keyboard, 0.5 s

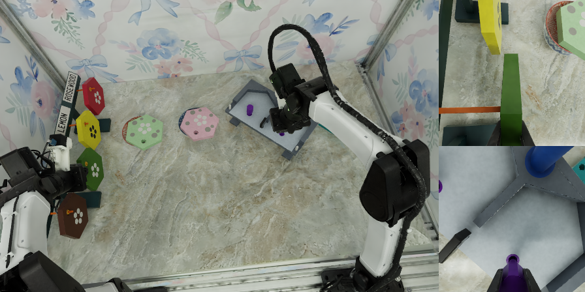R 176 728 451, 0 96 29, 99 -4 15, 19. L -400 724 306, 5 79 61, 99 -10 5, 15. Camera 853, -2 88 47, 100 2 0

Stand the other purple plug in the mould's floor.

R> d3 f4 s7 i5 j2 x19 L> x15
